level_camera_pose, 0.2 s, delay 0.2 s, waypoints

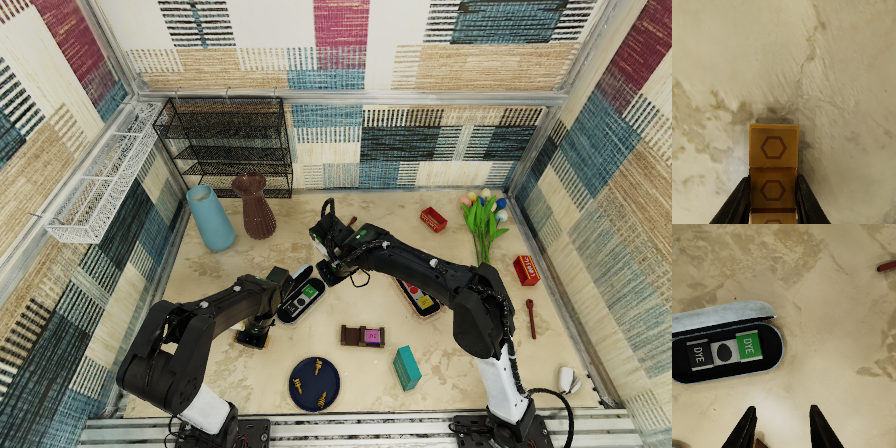R -18 763 458, -26 92 30, 80 3 60, 38. L -225 853 325, -35 94 2, 17 4 99, 31. Camera 875, -1 77 63, 100 1 0
R496691364474592530580503560038 L444713331465594502517504599031

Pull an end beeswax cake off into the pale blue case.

L444702330466594505517501599000
